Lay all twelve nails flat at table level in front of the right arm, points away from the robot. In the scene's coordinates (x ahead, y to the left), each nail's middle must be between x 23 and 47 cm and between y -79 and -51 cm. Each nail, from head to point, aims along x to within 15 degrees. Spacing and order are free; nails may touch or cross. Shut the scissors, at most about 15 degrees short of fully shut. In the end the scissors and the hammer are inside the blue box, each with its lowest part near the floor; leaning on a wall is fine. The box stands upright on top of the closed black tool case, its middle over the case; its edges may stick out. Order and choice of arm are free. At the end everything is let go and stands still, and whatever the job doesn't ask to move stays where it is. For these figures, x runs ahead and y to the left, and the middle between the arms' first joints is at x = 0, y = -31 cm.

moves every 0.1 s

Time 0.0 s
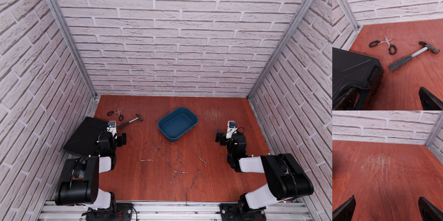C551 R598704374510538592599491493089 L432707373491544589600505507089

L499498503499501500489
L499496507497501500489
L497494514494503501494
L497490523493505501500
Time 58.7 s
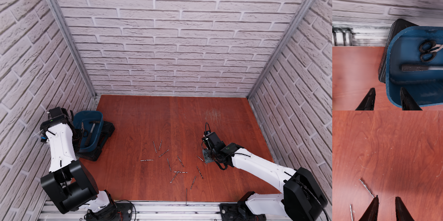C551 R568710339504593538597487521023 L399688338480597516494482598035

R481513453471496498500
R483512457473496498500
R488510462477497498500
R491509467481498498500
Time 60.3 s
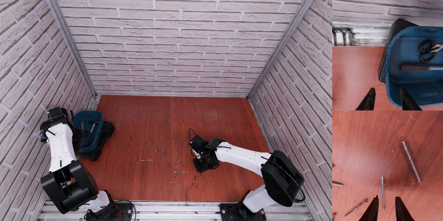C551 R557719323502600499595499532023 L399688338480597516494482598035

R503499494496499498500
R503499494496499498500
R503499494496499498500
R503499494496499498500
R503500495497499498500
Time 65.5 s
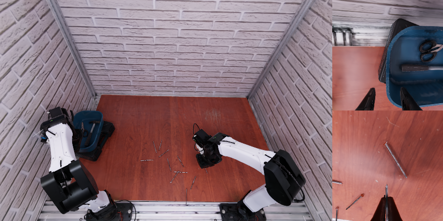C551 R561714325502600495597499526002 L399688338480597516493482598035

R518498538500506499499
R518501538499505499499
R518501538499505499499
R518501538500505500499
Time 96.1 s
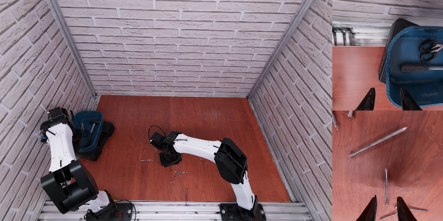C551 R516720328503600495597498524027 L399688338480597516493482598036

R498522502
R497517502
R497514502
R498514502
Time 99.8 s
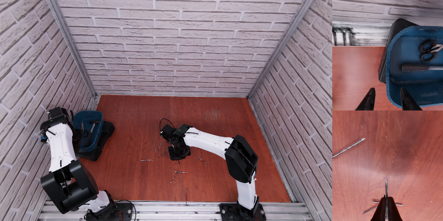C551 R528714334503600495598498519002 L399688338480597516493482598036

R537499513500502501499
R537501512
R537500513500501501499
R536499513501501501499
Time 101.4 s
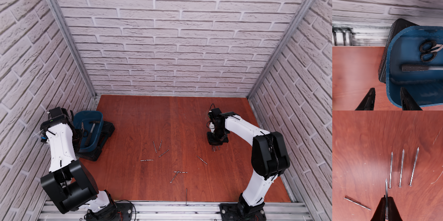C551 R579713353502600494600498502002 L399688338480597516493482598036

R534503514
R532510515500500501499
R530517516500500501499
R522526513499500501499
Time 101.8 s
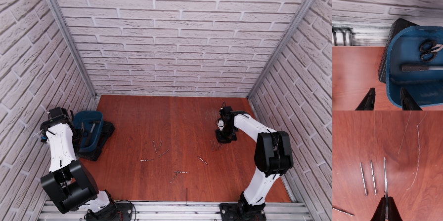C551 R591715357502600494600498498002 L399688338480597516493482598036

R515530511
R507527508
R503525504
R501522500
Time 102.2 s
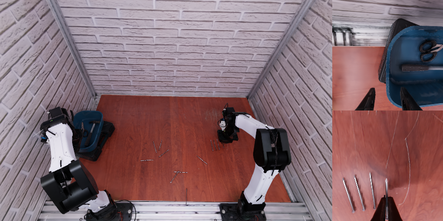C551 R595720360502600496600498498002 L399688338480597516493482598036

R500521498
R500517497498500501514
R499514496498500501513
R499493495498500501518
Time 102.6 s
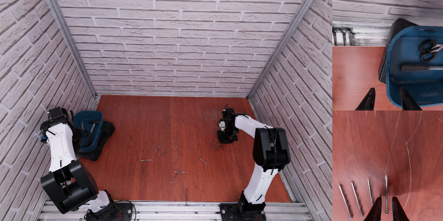C551 R595722361502600497600498499016 L399688338480597516493482598036

R499473494497500501508
R498473495497500501505
R498477498
R498488495
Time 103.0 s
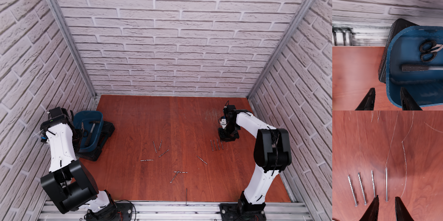C551 R595716361502600496600498499022 L399688338480597516493482598036

R499496493
R498498496
R498498498
R498498500
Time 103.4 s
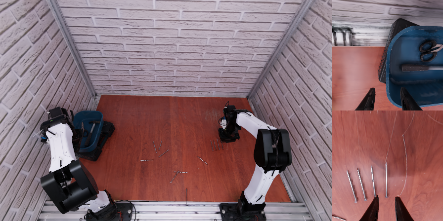C551 R595716360502600493600498499022 L399688338480597516493482598036

R499498501
hold
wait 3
R498500500501499500500
R493500500501494500500
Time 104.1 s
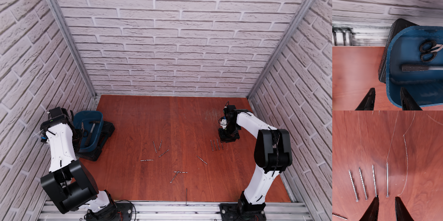C551 R595715360501600494600499499022 L399688338480597516493482598036

R484501499501487500500
R475502498500479500500
R463504496500471500500
R456504493500464500500
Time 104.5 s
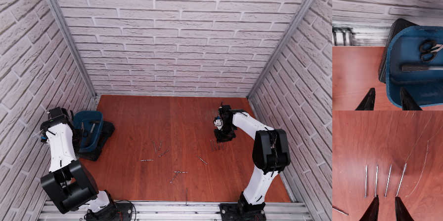C551 R588715360502600494598499519022 L399688338480597516493482598036

R451505490500458500500
R447505487500452500500
R444505482500448500500
R442506477500444499500
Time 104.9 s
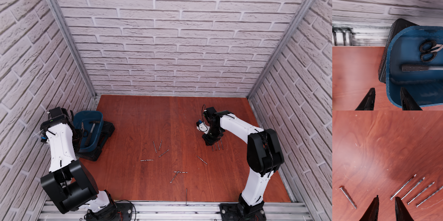C551 R570715358503600496578500563022 L399688338480597516493482598036

R441507473499441499500
R441507468499439499500
R444508464499438499500
R446508460500438499500
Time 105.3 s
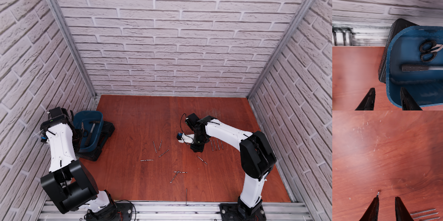C551 R550715350504600499527500596022 L399688338480597516493482598036

R449509457500438498500
R454509455500439498500
R460509454500442498500
R466510455500445497500
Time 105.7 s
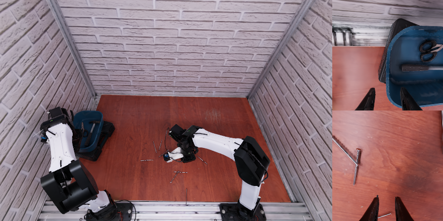C551 R531715337503600502466499594022 L399688338480597516493482598036

R471510456500449497500
R476509459500454497500
R482510464500460497500
R488510470500466497500
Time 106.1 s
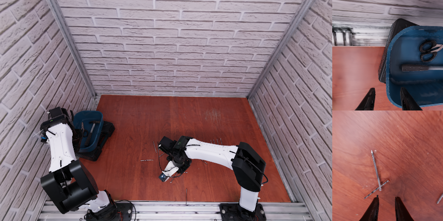C551 R520715325501600503428499569022 L399688338480597516493482598036

R493510476500473497500
R498510484500481497500
R501510490500489496500
R504510495500494496500
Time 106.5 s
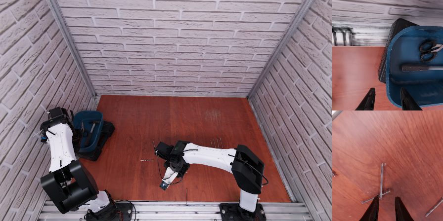C551 R517715321501600504417498556022 L399688338480597516493482598036

R504509496500497496500
R504509496499498497500
R504509496499498497500
R504509496499498497500
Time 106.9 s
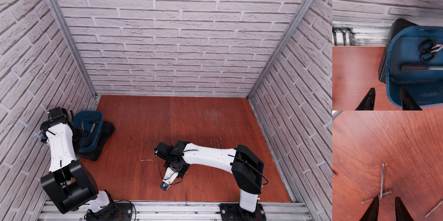C551 R517715320501600504416499554022 L399688338480597516493482598036

R504508497499499497500
R502507498
R502506499
R501504499
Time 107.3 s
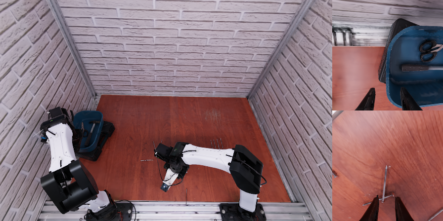C551 R517717320503600503415501553022 L399688338480597516493482598036

hold
hold
hold
R501511499500506500506
R503521498500511500506
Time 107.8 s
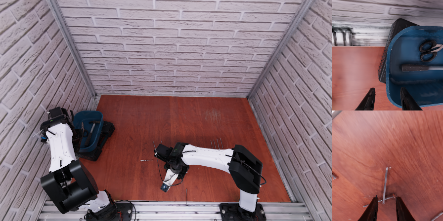C551 R518719319504600503416501554026 L399688338480597516493482598036

R503523498500510500500
R500518500501507501500
R495511503501504502500
R494508503501503503500
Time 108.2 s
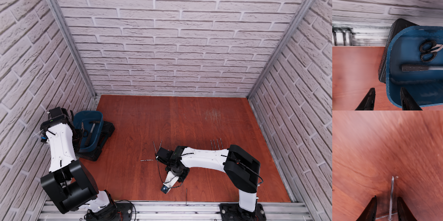C551 R520724318506600502419503559027 L399688338480597516493482598036

R495510503501502502500
R495514502
R496509502501502502483
R496505502501502502483
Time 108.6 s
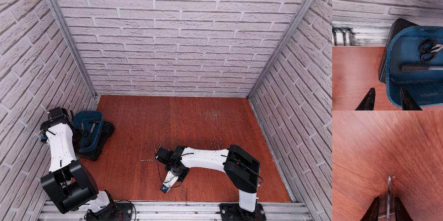C551 R519724319504600504420501560016 L399688338480597516493482598036

R498504501500502501480
R501504498499501499489
R502487498
R502469498
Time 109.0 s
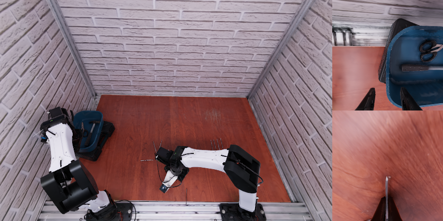C551 R519724319504600504420501560002 L399688338480597516493482598036

R502470498
R499473500
R500481499
R499484499
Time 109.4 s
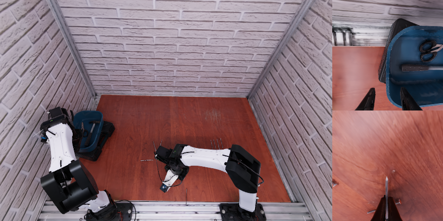C551 R520721319507600502420504560002 L399688338480597516493482598036

R497484501501501503499
R496484501501501504499
R495485502501501504499
R496489502501501503499
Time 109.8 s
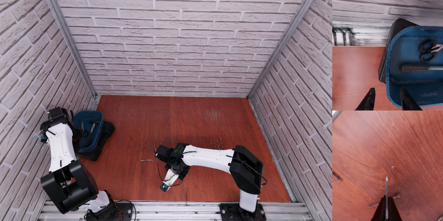C551 R519718319505600503420502560002 L399688338480597516493482598036

R498496501
hold
R501502499
R500502499
R500502499
hold
R500502499
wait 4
R504499502500504500499
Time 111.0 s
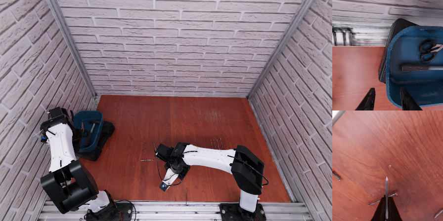C551 R519716319504600504420501561002 L399688338480597516493482598036

R508497505500508500499
R516495509500514500499
R522493512500519500499
R528492515500524500499
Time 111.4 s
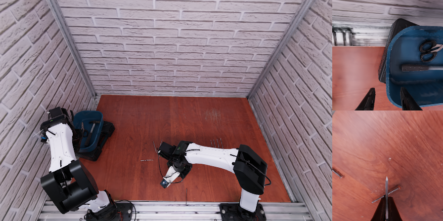C551 R521716321504600503427501568002 L399688338480597516493482598036

R530492516500526500499
R532495516500527499499
R532497516499527499499
R531498515499528499499
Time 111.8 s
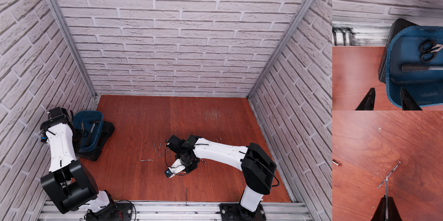C551 R531714326505600502447500585002 L399688338480597516493482598036

R531499515500528500499
R531499515500528500499
R531498515500527500499
R529498517501527501499
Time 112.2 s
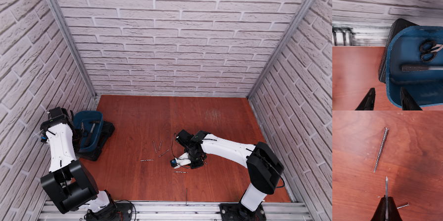C551 R543714332506600500476501597002 L399688338480597516493482598036

R529499517501527500499
R528499516501527500499
R527499517501527501499
R529499517501527501499
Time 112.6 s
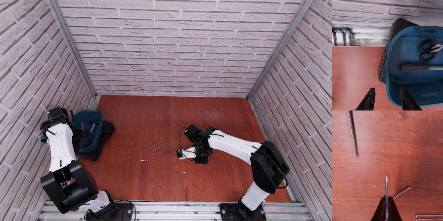C551 R553714336506600498504501600002 L399688338480597516493482598036

R529499517501528501499
R528499517501527500499
R528499517501527500499
R528499516501527500499
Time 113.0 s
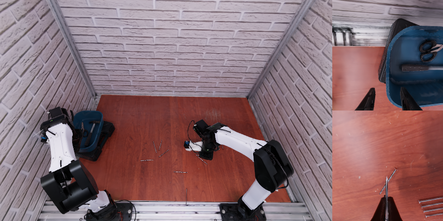C551 R562714341506600497532501595002 L399688338480597516493482598036

R529499517501527500499
R528499517501527500499
R528499517501527500499
R527499518501527500499
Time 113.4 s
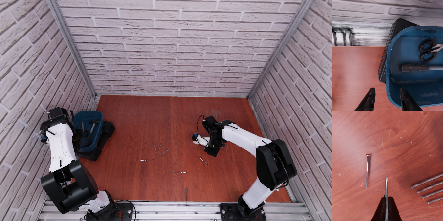C551 R572714344505600496557501582002 L399688338480597516493482598036

R527499519501527500499
R527499521501527500499
R527500521501527500499
R528502520500527500499
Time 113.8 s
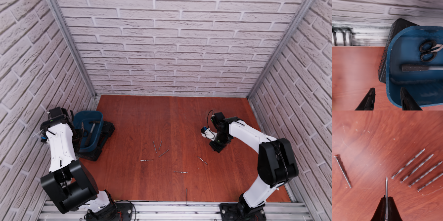C551 R581713349503600496577500564002 L399688338480597516493482598036

R528502520500527500499
R528502520500527499499
R528502521500528499499
R528504520500528499499
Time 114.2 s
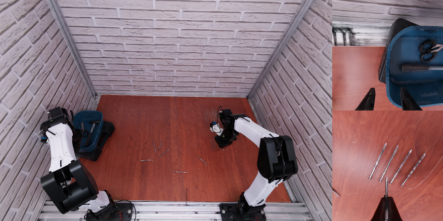C551 R590713353502600495592500540002 L399688338480597516493482598036

R529507520500528499499
R528512518500528499499
R526517518500528499499
R521520516501524499499
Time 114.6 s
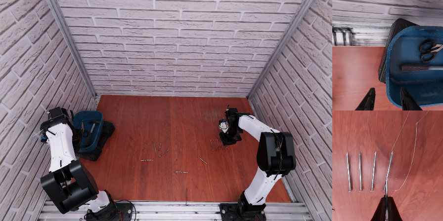C551 R597717356501600493599500514002 L399688338480597516493482598036

R517522516502520499499
R512520515502513499499
R509519512502508499499
R507517509502504499499
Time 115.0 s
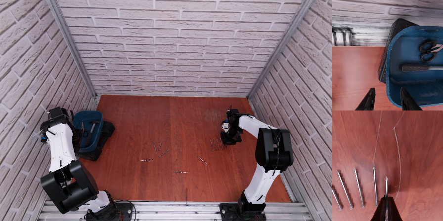C551 R599721358501600493600500501002 L399688338480597516493482598036

R507515508502503499499
R506512505501502499514
R506511502500501499513
R506490500499501499518
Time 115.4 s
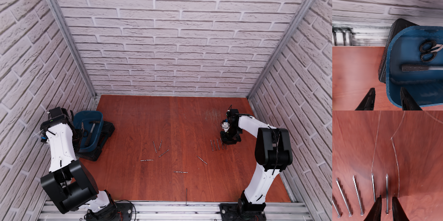C551 R600723360500600495600500500016 L399688338480597516493482598036

R505470499499501499509
R505470500499501499505
R505476502
R505486500
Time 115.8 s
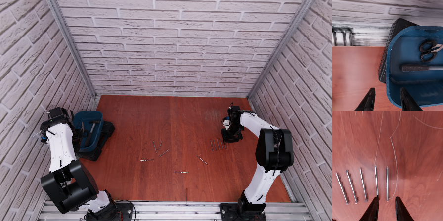C551 R600717360500600494600500500022 L399688338480597516493482598036

R505493499
R505494501
R506494503
R505494504
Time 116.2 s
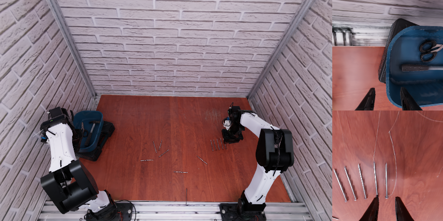C551 R600717359500600492600500499022 L399688338480597516493482598036

R504495504
R502496504
R501498502
hold
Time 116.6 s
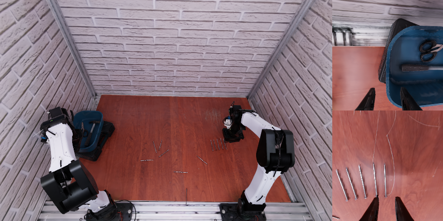C551 R601715360500600494600500499022 L399688338480597516493482598036

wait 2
R500500501
R496500503500501500500
R490500505500503500500
R483500507500506500500
R475502508499508500500
R467504507498509500500
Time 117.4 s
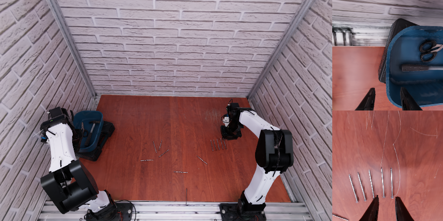C551 R596712363500600498600500494022 L399688338480597516493482598036

R462508507496512500500
R458512506495514500500
R453513504494517500500
R449513502494518500500
